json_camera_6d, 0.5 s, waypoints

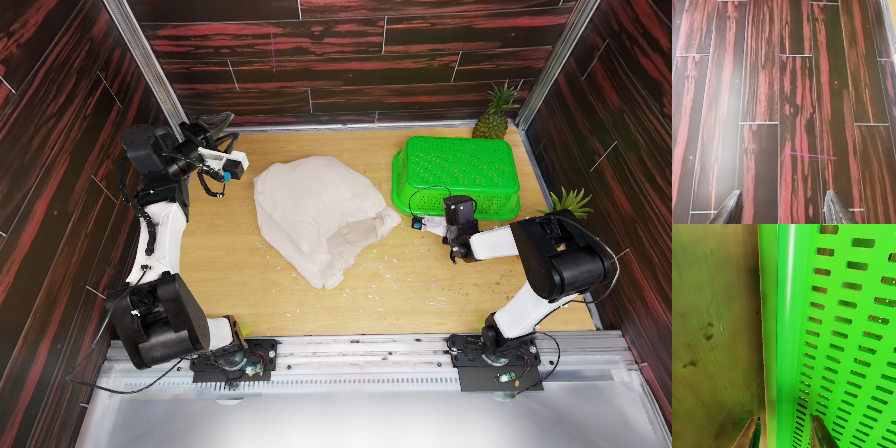R 335 -19 1006, 22 -30 93, 2 -95 -31, 26. L -223 -205 749, 65 -65 40, 2 55 84, 46. Camera 884, -3 -52 -85
{"right": {"position": [0.335, -0.019, 1.006], "rotation": [-0.975, -0.085, 0.203, 0.017, -0.949, -0.314], "gripper": 0.026}, "left": {"position": [-0.223, -0.205, 0.749], "rotation": [0.762, 0.531, -0.371, 0.024, 0.549, 0.836], "gripper": 0.046}}

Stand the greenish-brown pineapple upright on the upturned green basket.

{"right": {"position": [0.344, -0.020, 0.937], "rotation": [-0.968, -0.221, 0.117, 0.167, -0.919, -0.359], "gripper": 0.034}, "left": {"position": [-0.223, -0.205, 0.749], "rotation": [0.761, 0.531, -0.372, 0.025, 0.549, 0.835], "gripper": 0.046}}
